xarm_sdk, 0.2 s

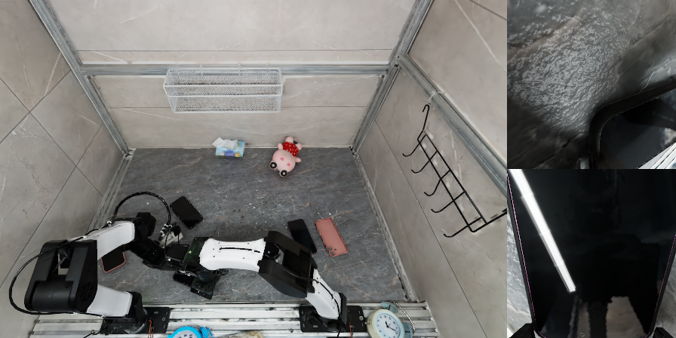R 109 79 25, -1 -2 -100, 94 -33 0, 72. L 158 220 17, -19 -50 -84, -27 -80 54, 12. Camera -117 -57 888, 64 -1 -77, -1 -100 0
right.set_servo_cartesian([108.7, 78.6, 24.9, -179.8, 1.0, 70.7])
right.set_gripper_position(668)
left.set_servo_cartesian([157.7, 219.7, 16.7, 147.6, 0.8, -19.3])
left.set_gripper_position(110)

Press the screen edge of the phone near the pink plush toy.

right.set_servo_cartesian([107.1, 72.0, 9.9, -179.8, 3.6, 70.7])
right.set_gripper_position(665)
left.set_servo_cartesian([161.3, 214.3, 23.4, 146.7, 1.0, -18.3])
left.set_gripper_position(103)
